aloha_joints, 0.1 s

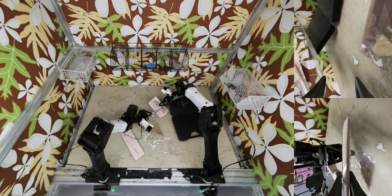R joints 14 129 114 -68 -60 -3, 412 -46 161, -15 85 -50, 27 -45 -85, 13. L joints -27 102 45 25 26 106, 367 37 84, 47 -73 -50, -27 42 -87, 49. Camera -103 56 882, 63 0 -78, 1 -100 1
[-0.470, 1.787, 0.787, 0.431, 0.447, 1.847, 0.52, 0.246, 2.253, 1.998, -1.180, -1.046, -0.051, 0.14]

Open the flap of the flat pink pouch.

[-0.491, 1.840, 0.823, 0.453, 0.428, 1.825, 0.53, 0.251, 2.250, 1.988, -1.168, -1.047, -0.037, 0.00]
